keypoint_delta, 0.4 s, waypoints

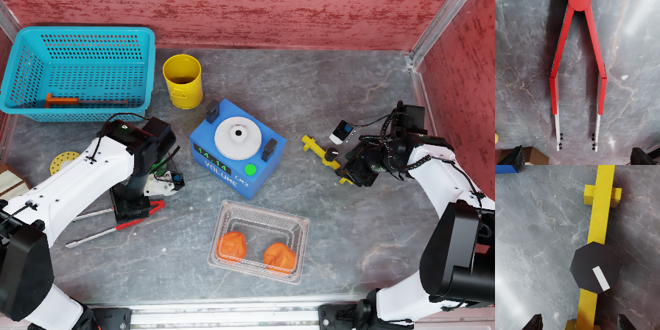R 283 787 343, -41 87 27, 59 3 81, 44. L -225 764 228, -32 94 -11, 34 0 -94, 67. Camera 851, 5 92 39, 100 -6 0

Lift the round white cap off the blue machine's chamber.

R502487500499500502504497509 L500500500502500496499500504
